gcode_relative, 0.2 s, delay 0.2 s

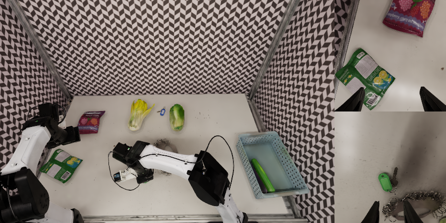R 211 55 69, 14 0 -99, 94 30 14, 33. L 339 398 143, 34 11 -93, 31 -95 0, 82. Camera -109 -48 883, 64 0 -77, -1 -100 -1

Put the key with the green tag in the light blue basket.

T1 G91 G1 X-0.5 Y0.3 Z-8.5 A0.0 B0.8 C1.9 S34.3
T2 G91 G1 X0.0 Y0.0 Z0.0 A0.0 B0.0 C0.0 S81.8
